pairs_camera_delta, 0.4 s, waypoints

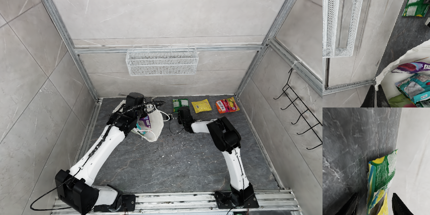R 144 38 1091, -8 -33 94, -7 -94 -33, 49. L -108 -25 768, 4 -35 93, 33 89 32, 3. Camera 903, -1 -64 -77

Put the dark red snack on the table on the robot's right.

R: position x=-10 y=+51 z=-165 rotation rx=-17.3 ry=-16.6 rz=+10.3 grip=+1 | L: position x=+0 y=+0 z=+0 grip=-3
